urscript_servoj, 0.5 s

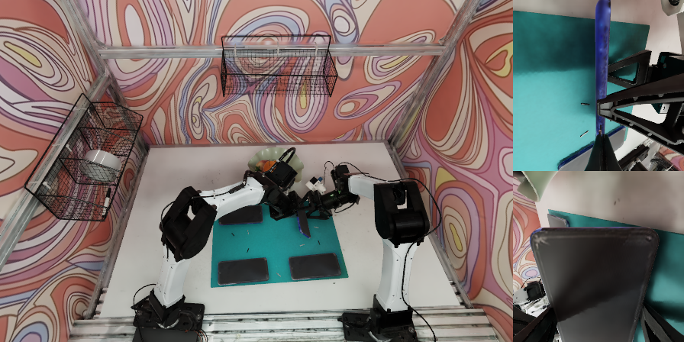R joints 10 124 78 -43 -55 2, 357 -104 44, -12 81 -57, 7 -56 -82, 76. L joints -42 117 89 -35 21 -56, 320 -68 85, 6 -54 -84, 13 -83 54, 1. Camera -130 32 888, 62 4 -78, 6 -100 -1
servoj([0.1749, 2.1579, 1.3652, -0.7520, -0.9666, 0.0421]) # right
rq_move(51) # right
servoj([-0.7371, 2.0421, 1.5506, -0.6183, 0.3584, -0.9700]) # left
rq_move(253) # left

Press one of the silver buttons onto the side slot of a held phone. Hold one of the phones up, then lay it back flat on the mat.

servoj([0.1743, 2.1574, 1.3653, -0.7551, -0.9636, 0.0277]) # right
rq_move(100) # right
servoj([-0.7594, 2.1037, 1.5291, -0.5934, 0.3563, -0.9708]) # left
rq_move(255) # left
